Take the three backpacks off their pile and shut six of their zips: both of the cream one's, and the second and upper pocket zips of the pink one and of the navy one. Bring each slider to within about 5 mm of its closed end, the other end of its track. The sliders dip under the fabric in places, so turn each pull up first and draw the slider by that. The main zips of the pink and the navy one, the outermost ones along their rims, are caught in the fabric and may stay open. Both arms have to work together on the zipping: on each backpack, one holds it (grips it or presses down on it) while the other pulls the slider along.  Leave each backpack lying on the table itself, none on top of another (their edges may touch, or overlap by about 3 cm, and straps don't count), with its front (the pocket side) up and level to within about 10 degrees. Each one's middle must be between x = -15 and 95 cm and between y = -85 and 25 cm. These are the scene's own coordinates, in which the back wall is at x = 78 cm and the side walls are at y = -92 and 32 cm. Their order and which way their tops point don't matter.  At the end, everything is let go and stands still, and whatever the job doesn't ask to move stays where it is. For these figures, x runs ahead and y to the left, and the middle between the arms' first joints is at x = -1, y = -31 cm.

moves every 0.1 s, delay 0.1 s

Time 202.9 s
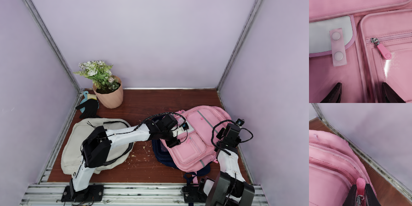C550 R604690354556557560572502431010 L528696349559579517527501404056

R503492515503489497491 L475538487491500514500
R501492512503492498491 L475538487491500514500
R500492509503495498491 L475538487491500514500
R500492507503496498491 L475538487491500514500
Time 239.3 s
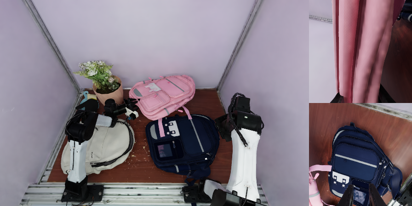C550 R574657340513592537536530412021 L472680406591499542508599486038

R515494506504503494500 L486467510519502497490
R515494506504502494500 L488468510518501498490
R515494506504502494500 L489469509518500498490
R515494507504502494500 L490469509518499498490
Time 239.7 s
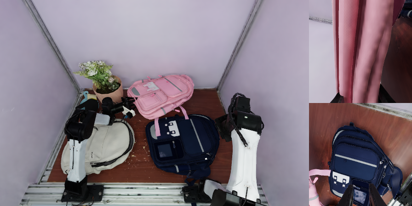C550 R574657340513592537535530411021 L468679408592498539508599487038

R515494507504502494500 L491471509517499498490
R515494507504502494500 L491472510517499498490
R515494507504502494500 L491472510517499498490
R515494507504502494500 L493472509517498498490
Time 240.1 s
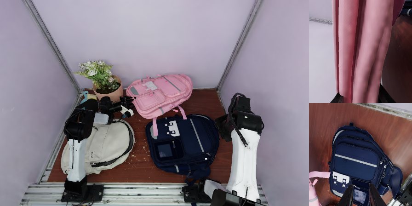C550 R574657340512592537535530411021 L466679409593497538508599488038

R515494507504502493500 L495472508516498498490
R513494507504502494500 L497472507516498498490
R511494506503501494500 L497472507516498498490
R509495505503500495500 L497473506516498498490
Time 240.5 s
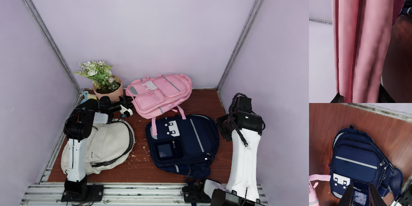C550 R575656340514592537534531411021 L465679410593497537508599488038

R509496505503500495500 L498473506516498498490
R508496505503500495500 L498473506516498498490
R508496505503500495500 L498473506516498498490
R508495504503500495500 L498473506516498498490
R508495504503500496500 L498473506516498498490
